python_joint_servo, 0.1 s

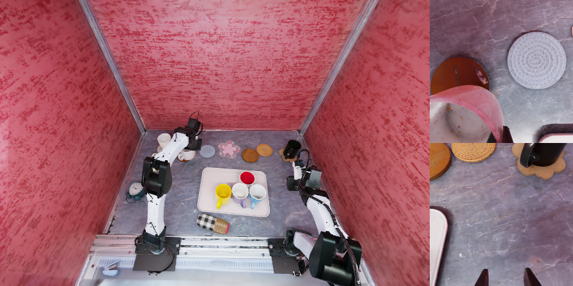R joints -15 61 32 -19 -11 -11, 294 -356 111, 70 -1 -72, 0 -100 0, 32. L joints -17 121 110 -54 -6 -9, 488 170 131, 41 -2 -91, -12 -99 -3, 7. Camera -149 37 928, 64 1 -76, 1 -100 0
right.servo_j([-0.264, 1.056, 0.566, -0.326, -0.191, -0.193])
right.gripper.move(0.032)
left.servo_j([-0.297, 2.117, 1.912, -0.943, -0.102, -0.160])
left.gripper.move(0.007)

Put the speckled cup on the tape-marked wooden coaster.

right.gripper.move(0.031)
left.servo_j([-0.223, 2.211, 2.056, -0.999, -0.044, -0.102])
left.gripper.move(0.000)
